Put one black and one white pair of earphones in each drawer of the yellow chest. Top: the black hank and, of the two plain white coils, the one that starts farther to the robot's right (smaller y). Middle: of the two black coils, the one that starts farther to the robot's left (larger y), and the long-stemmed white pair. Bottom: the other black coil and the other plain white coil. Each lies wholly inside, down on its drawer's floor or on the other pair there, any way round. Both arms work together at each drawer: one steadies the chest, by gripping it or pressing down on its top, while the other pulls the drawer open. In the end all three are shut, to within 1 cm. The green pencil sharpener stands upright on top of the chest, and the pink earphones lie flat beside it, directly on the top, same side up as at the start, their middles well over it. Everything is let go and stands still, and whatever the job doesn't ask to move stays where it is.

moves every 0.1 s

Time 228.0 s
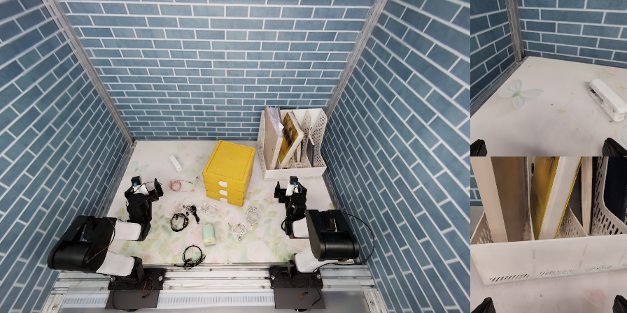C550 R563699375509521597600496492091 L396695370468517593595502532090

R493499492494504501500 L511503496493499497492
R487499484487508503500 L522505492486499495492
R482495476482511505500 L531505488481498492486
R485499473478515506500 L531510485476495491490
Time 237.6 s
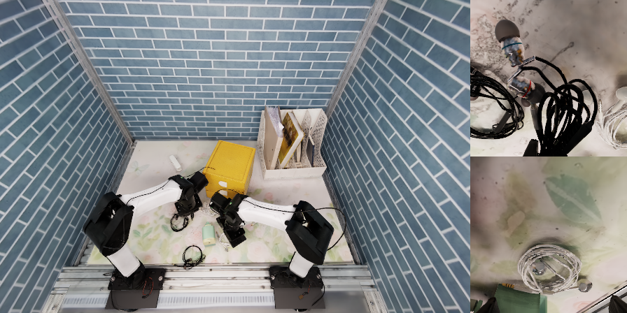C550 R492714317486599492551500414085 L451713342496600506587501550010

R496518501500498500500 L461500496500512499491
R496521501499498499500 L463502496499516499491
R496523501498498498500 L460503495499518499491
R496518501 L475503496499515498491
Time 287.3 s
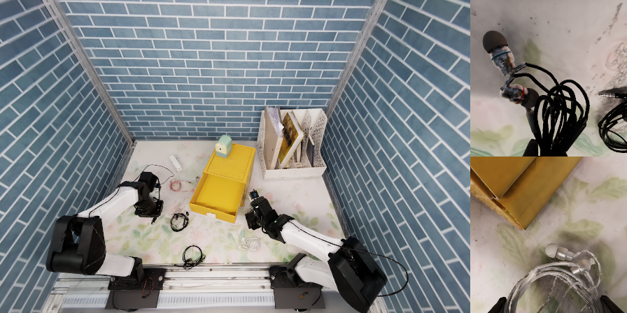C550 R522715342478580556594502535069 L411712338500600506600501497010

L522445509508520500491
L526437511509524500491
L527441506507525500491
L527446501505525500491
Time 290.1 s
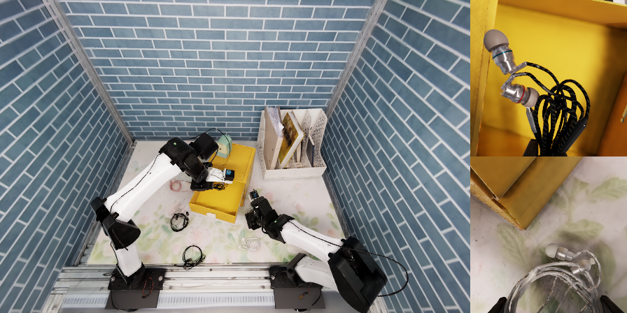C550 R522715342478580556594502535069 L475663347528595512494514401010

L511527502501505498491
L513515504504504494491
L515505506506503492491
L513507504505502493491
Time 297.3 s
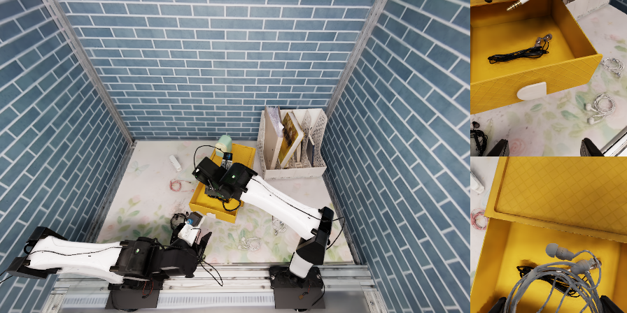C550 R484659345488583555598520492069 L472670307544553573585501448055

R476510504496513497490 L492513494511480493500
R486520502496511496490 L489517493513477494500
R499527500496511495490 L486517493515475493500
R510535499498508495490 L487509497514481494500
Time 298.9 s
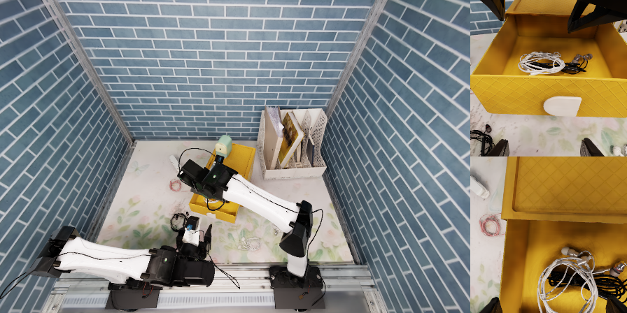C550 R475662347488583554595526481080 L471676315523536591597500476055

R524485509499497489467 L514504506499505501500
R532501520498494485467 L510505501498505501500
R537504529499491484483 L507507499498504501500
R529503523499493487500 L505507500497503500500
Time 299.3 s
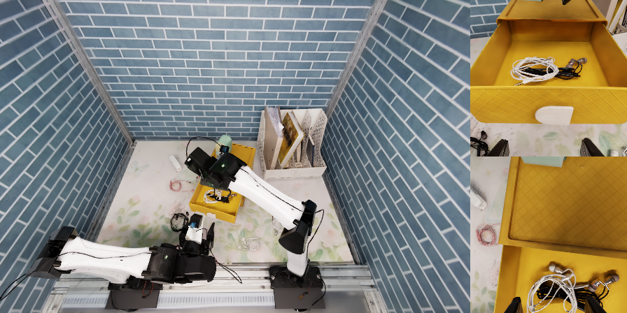C550 R483658354493583555597520483049 L473675316524535590597500474055

R525501521499490490478 L504507500497503500500
R524498522500489492478 L504508500497503500500
R527495529501488493488 L504506499498502500500
R524495524501491495500 L503503499
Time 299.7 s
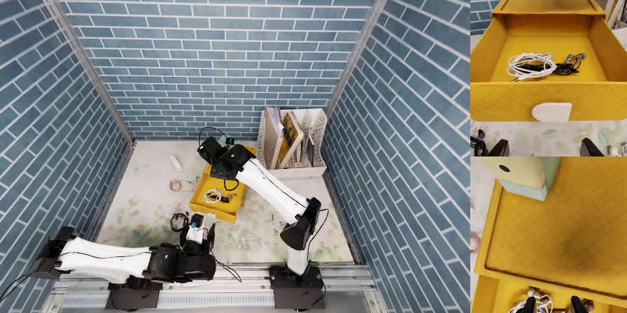C550 R489658361494583555599514490027 L473676316526537589596501472055

R521496523502489496489 L502501500
R520498525502487496489
R523500531503487496494
R518499526502490497500
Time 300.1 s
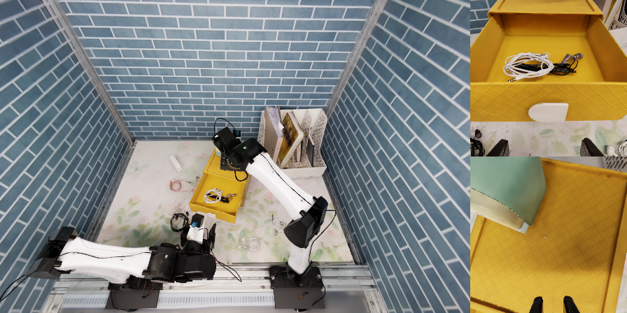C550 R496657370493582556599510497017 L474676316527537589596499472055

R516502526502489497500
R514504526503487497500
R515507528502487497500
R516507527502489497500
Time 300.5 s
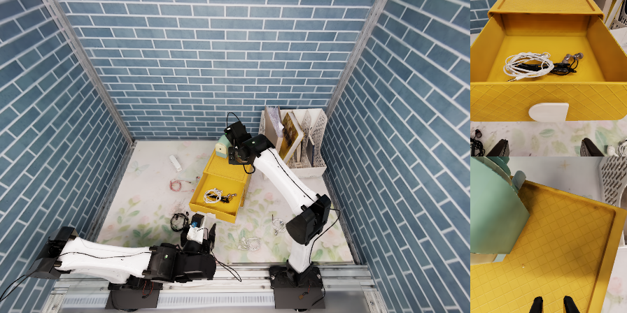C550 R504658380491581558600507506017 L474677316527537589596499472055

R510505522502489498500
R505509517501490498500
R504513514500491497500
R503514512500492497500
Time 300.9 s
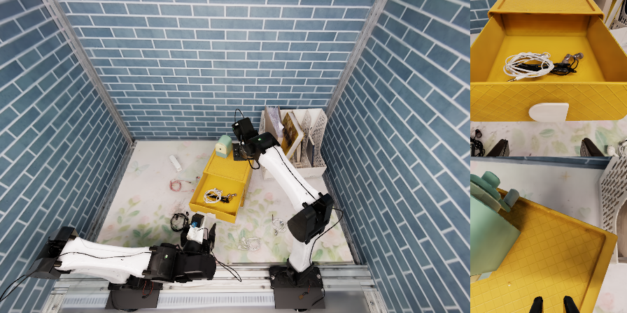C550 R506658385487580559599506514017 L474677316526537589596499472055

R503514511500493498500
R503513510499494498500
R503512510499495498500
R504511510499495498500
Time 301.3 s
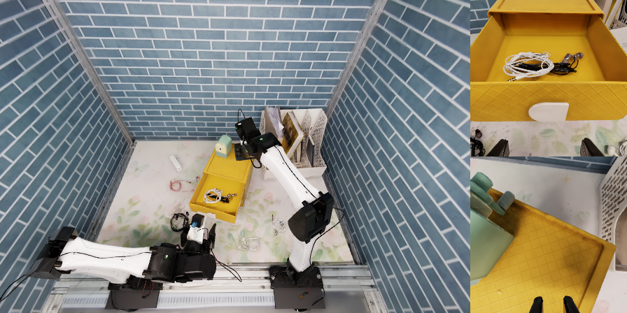C550 R508659387486579559598504518017 L474677316526537589596500472055

R503512510499496498500
R502513508498497499500
R500514506498497499500
R499514504497498499500
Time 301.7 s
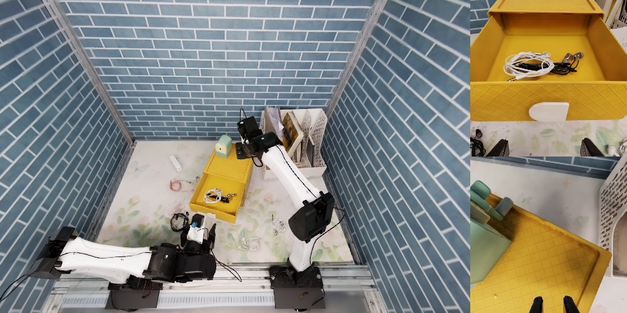C550 R508659389485578560598504520017 L474677316526537589596500472055

R500515504497498499500
R500514503497499499500
R500514503497499499500
R500512503497499499500
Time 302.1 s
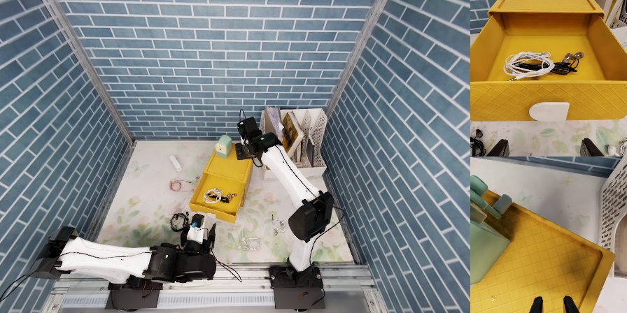C550 R508661389485579559598503521017 L474677316526538589596500472055

R500509502
R500504501
hold
hold
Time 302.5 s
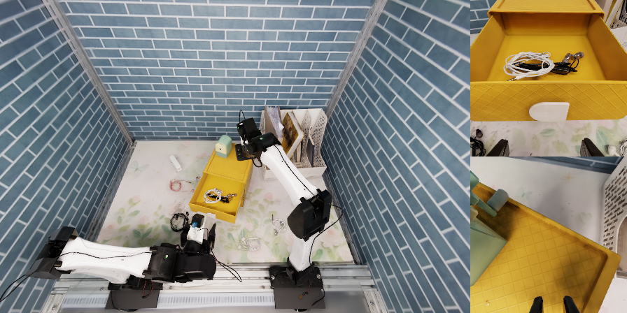C550 R508663389485580557598503521017 L474677316526538589596500472055

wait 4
R501501499 L504503512
R502502499 L508507525
R502505498 L512506531
R503504498 L519501529500505498500
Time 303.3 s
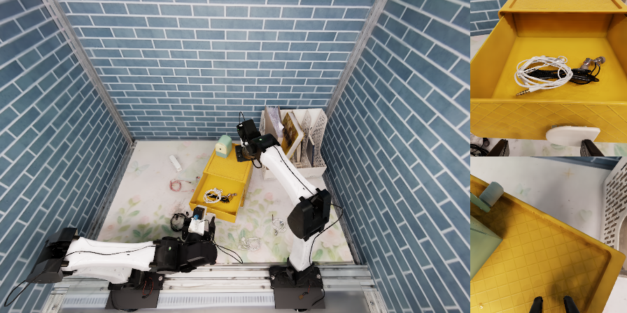C550 R509666389486582556598503521017 L472680325520537591597503478055

R503502498 L526496530500507497500
R503498498503500501500 L527494534500507496500
R502493497504500501500 L525494526500507496500
R503496496 L527491527500508496500
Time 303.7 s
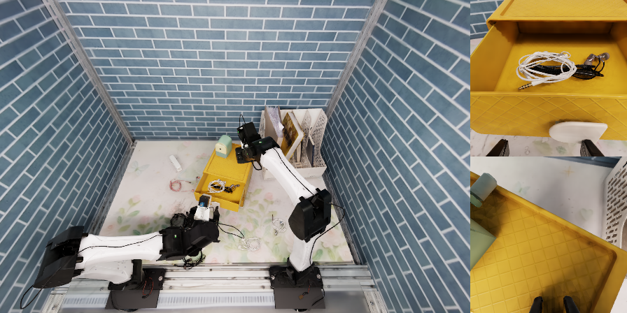C550 R509668390485581557598503521017 L475681335518538591598504478055

R504498496 L529488531500508495500
R504499495 L529487533501507494500
R504501494500501499500 L530485536501507494500
R504504493498501499500 L531483537502508493500
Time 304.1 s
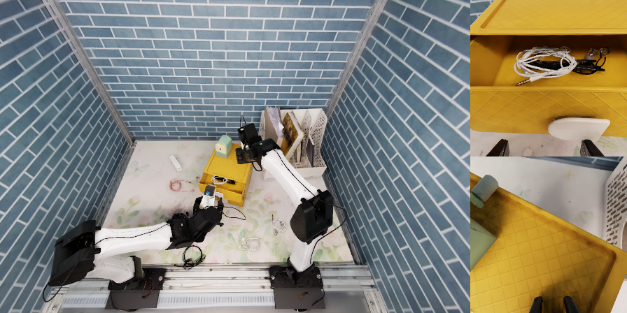C550 R509668390484579559598503521017 L478683347518540590597505478055

R504504493 L529482530502508493500
R505508491497501499500 L527481525503508493500
R505513489495501498500 L526481521503508493500
R506519486494500498500 L525481521503507493500
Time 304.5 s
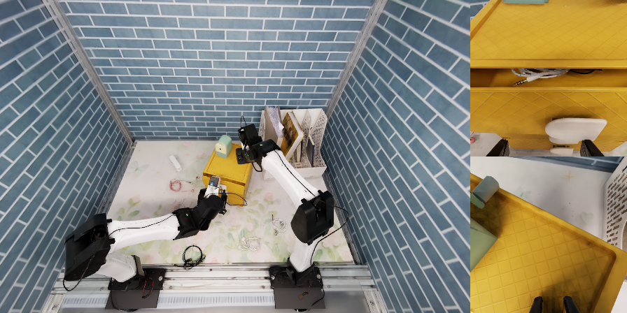C550 R509668390484579560598504521017 L481683355519540589597505477055

R506525484491500497500 L524481520503506493500
R506525484491500497500 L524481518503506493500
R507525484490501496500 L523481518503506493500
R507525484489501495500 L521481514503506493500
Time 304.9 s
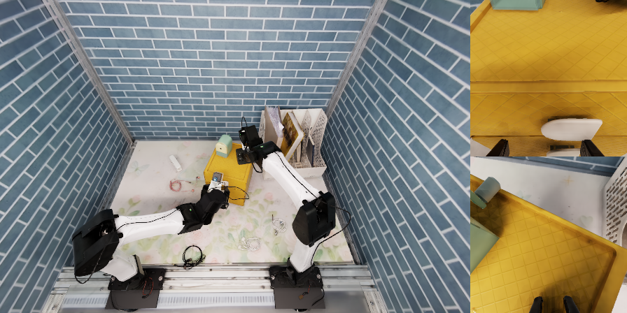C550 R509668390483577562598504521017 L484683359521541589597505475055

R507525483488500495500 L518481512504505493500
R506525482488500495500 L511482495504504493500
R506525482488500496500 L506482480504503492500
R506524482488500496500 L505482478504503492500
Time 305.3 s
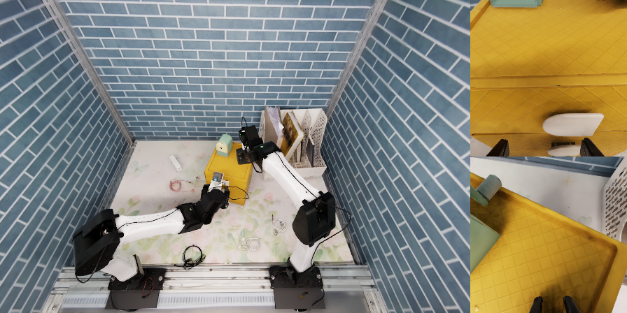C550 R509668390484577562598504521017 L483683359521541589597506474055

R506523483489500496500 L502491473503503492500
R505523483489500496500 L502498475503502492500
R505523483489500496500 L501506475502502493500
R506523483489500496500 L504502480502502493500
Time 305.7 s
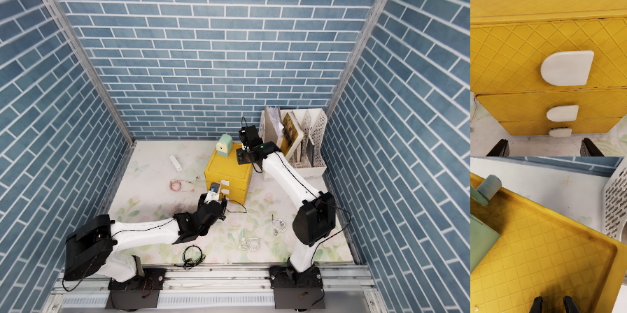C550 R509668390484577562598504521017 L481688351522541588596506473055

R506523483489500496500 L507497487503502491500
R506523483489500496500 L508494493504501490500
R506523483489500496500 L509494495504501491500
R506523483489500496500 L510495496503502492500
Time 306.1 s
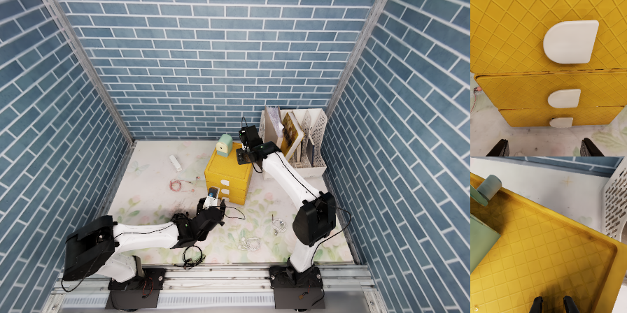C550 R509668390484576562598504521017 L480691348522540589596505474055

R506523483489500496500 L511496496503502492500
R506523483489500496500 L510500496502502494500
R506523483489500496500 L510501495502502494500
R506523483488500496500 L510501495502503494500
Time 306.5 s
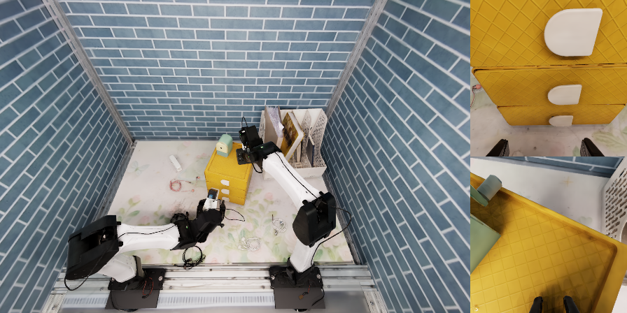C550 R509668390484576562598504521017 L480693348522539589597504474055

R506523483488500496500 L511499496502503494500
R505523483488500496500 L511496497502503494500
R505523483488500496500 L512493497502503494500
R505523483488500496500 L511492497502503495500
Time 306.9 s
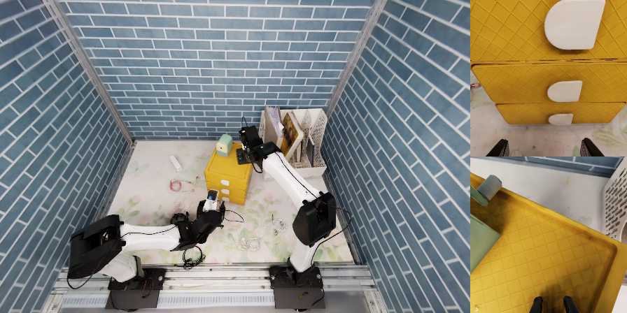C550 R509668390484576562598504521017 L480695347522539589597504474055

R506523483488500496500 L511492496501503495500
R506523483488500496500 L511493496501503495500
R505523483488500496500 L509494497501502496500
R505523483488500496500 L507495499501502497500
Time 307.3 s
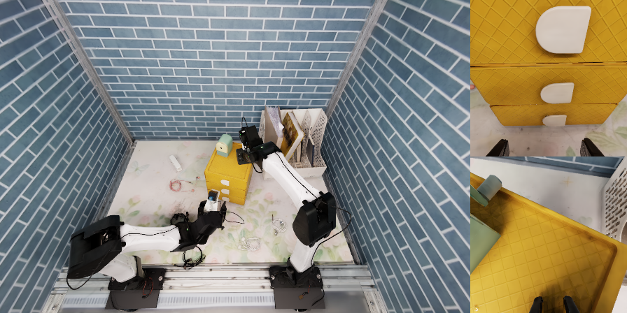C550 R509668390484576562598504521017 L481693347525537590596501473055

R505523483488500496500 L504497500
R505523483488500496500 L503498500
R506523483488500496500 L502500500
R506523483488500496500
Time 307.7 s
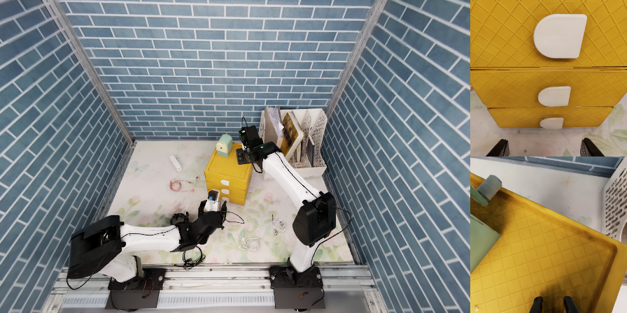C550 R509668390484576562598504521017 L482693347526536590596500473055

R505523483488500496500
R505523483488500496500
R505523483488500496500
R505523483488500496500
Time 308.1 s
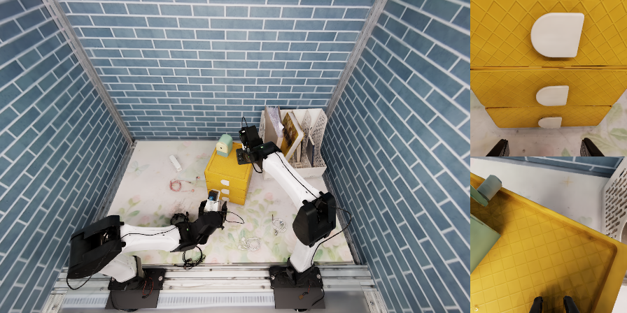C550 R509668390484576562598504521017 L482693347526536589596500472055

R506523483488500496500
R506523483488500496500 L505504508500499500500
R505523483488500496500 L509509516500498500500
R505523483488500496500 L515511523500497500500
R505523483488500496500 L515508528500497499500
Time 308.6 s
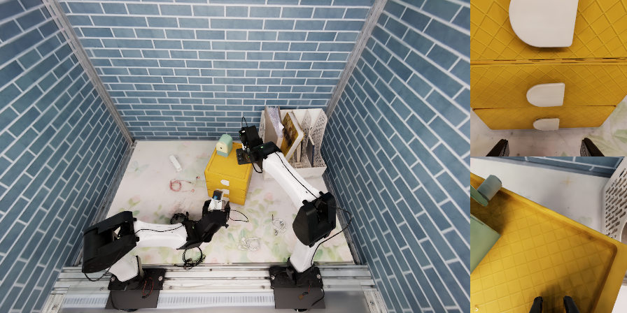C550 R509668390484576562598504521017 L486698350524538589596502473055

R506523483488500496500 L512500528501498497500
R506523483488500496500 L509496526502499497500
R505523483488500496500 L507494522502499498500
R505523483488500496500 L506494519
